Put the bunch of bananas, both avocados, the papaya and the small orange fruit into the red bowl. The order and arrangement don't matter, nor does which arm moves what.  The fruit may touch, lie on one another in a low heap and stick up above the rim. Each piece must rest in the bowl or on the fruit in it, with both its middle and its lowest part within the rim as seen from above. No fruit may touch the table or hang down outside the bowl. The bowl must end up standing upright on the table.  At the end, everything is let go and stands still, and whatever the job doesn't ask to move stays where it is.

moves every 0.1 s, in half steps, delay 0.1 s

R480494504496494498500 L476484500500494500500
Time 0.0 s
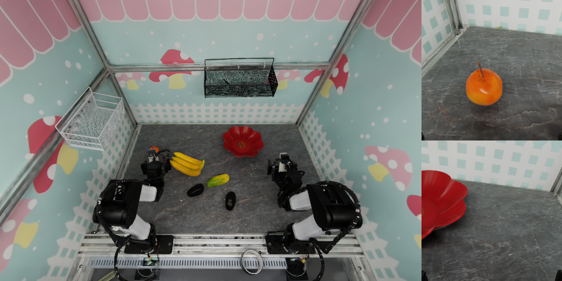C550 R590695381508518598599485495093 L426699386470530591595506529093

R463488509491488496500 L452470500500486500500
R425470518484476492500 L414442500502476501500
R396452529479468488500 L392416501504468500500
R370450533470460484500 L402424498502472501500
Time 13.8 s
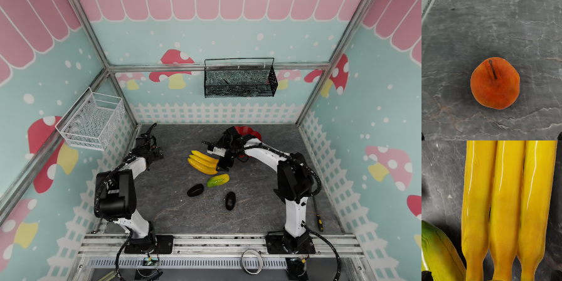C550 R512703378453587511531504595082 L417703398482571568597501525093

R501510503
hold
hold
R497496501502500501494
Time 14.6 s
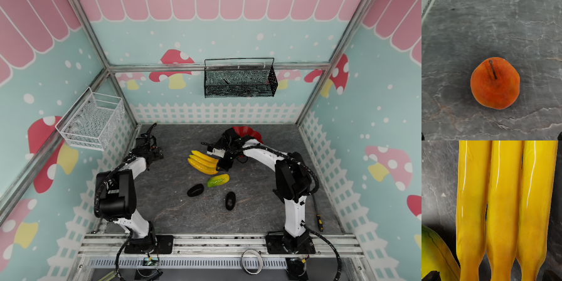C550 R512705379455588512532504595074 L417703398482571568597501525093

hold
R499498497499500502460
R499496497499500502460
R498496499499500502460
R498496499499500502460
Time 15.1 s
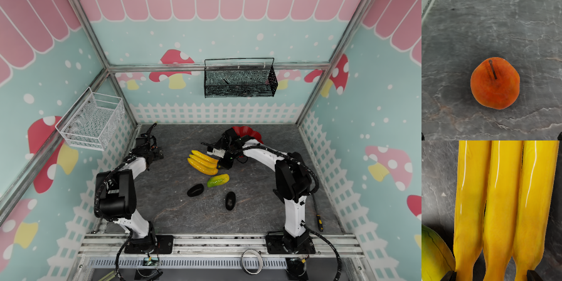C550 R512706379455588512532504595050 L417703398482571568597501525093

R498496499499500502460
R498496499499500502460
R500496500
hold
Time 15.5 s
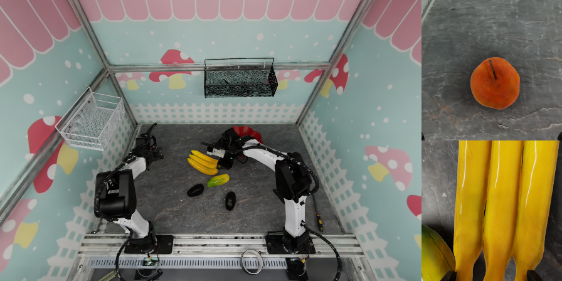C550 R512705378454588512532504595050 L417703398482571568597501525093

hold
hold
hold
R502476501
R503454499
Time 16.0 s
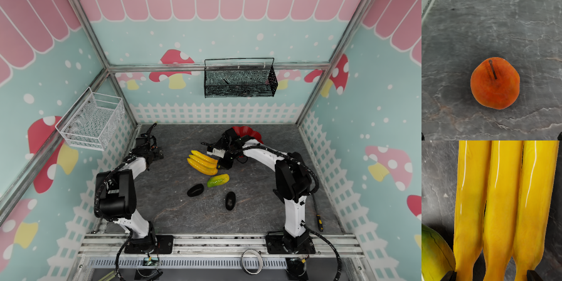C550 R512705378454588511532505595050 L417703398482571568597501525093

R505416503
R507382508504504502490
R525364518506514501490
R547362522504524500490
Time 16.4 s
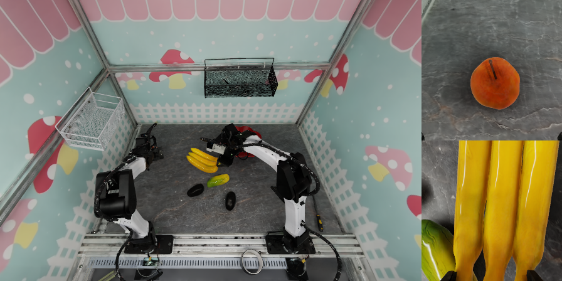C550 R512696379454588511532506594050 L417703398482571568597501525093

R578380532502542496490
R597398543498554495490
R613426552497564492490
R618444559500570491490
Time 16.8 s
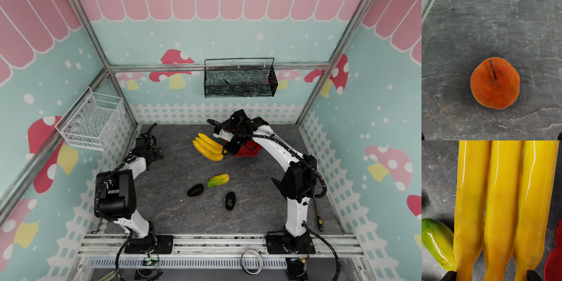C550 R521679385456588519549506587050 L417703398482571568597501525093

R621464563500576491490
R622472565502578492490
R617478567505576494490
R609482568508572493490
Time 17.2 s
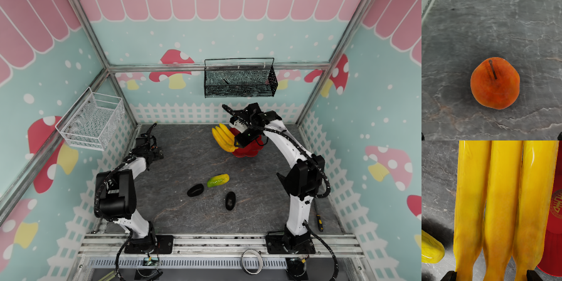C550 R539677394468590529576507564049 L417703398482571568597501525093

R589488561510560493490
R569490556510550493490
R543488546511532494490
R523490535511520494490
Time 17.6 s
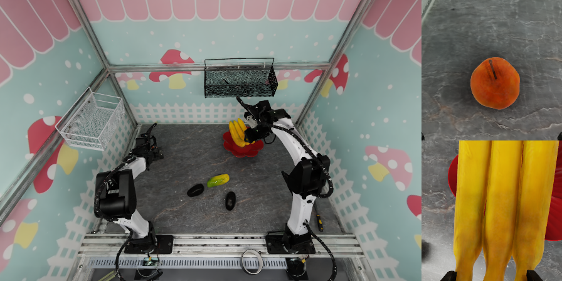C550 R552677400479591536591505541049 L417703398482571568597501525093

R513492530509512495490
R510494527509508495490
R508494526509508495490
R509494524509506495490
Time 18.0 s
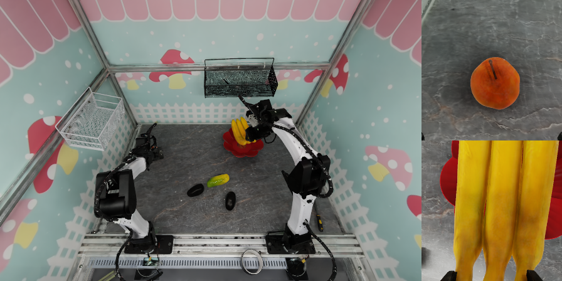C550 R553676402480591537593505537049 L417703398482571568597501525093

R508494521509506495490
R505494518506504496490
R502496510
R500498504
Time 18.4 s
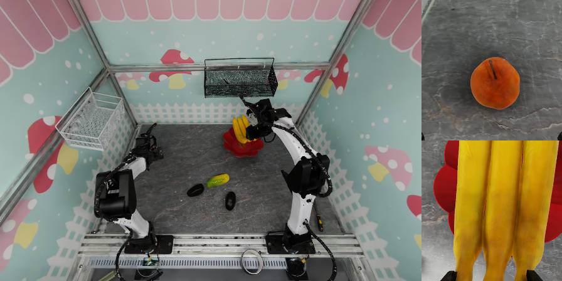C550 R554676404483590541594502535049 L417703398482571568597501525093

hold
R497502497
R497502497
hold
hold
R497502497
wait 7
R502524501 L497514516
R500546504 L495528531
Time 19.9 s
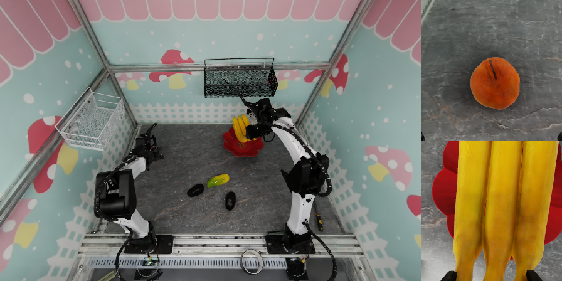C550 R554676405484590541594501534049 L417703398482571568597501525093

R500572509499500502490 L491548553
R499578517 L488562569499500497500
R497572525509500504490 L487556576
R495564529511500505490 L487548576505500498500
